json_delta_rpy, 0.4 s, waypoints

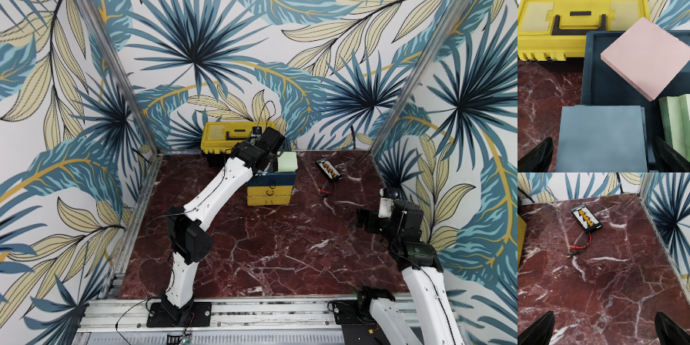R 259 -340 206, 77 -12 -62, -15 -99 0, 94. L 440 56 264, 67 6 -74, 5 -100 -3, 93. Camera -101 67 882, 62 -3 -78, -2 -100 2

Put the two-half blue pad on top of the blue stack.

{"right": {"position": {"x": 0.1, "y": -0.1, "z": 0.0}}, "left": {"position": {"x": 1.6, "y": -1.7, "z": 1.7}, "rotation": {"roll": -0.2, "pitch": -0.5, "yaw": -0.9}, "grip": 1.00}}
